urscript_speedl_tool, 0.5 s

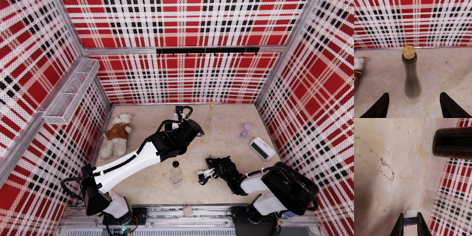R 169 859 384, -44 54 71, -29 -84 46, 19. L 1 574 440, -1 44 90, 100 2 0, 70. Camera 898, -1 77 64, 100 1 0

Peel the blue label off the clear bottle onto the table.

speedl(in_tool([0.000, 0.002, -0.003, 0.00, -0.02, 0.01]), a=5) # right
rq_move(140) # right
speedl(in_tool([0.002, -0.013, 0.053, 0.00, 0.00, 0.00]), a=5) # left
rq_move(65) # left
